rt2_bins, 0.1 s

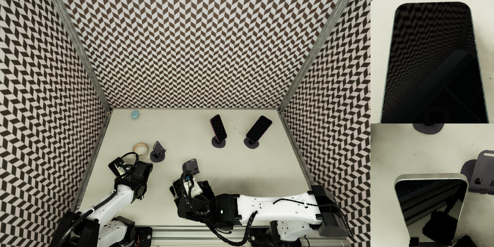R 132 53 183, 64 38 -67, 52 -86 1, 93. L 239 343 69, 52 54 -66, 71 -71 -2, 71. Camera -112 63 905, 63 0 -78, 0 -100 0

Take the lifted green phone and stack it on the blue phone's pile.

0 132 132 124 128 129 130 0 128 128 124 128 128 128 102
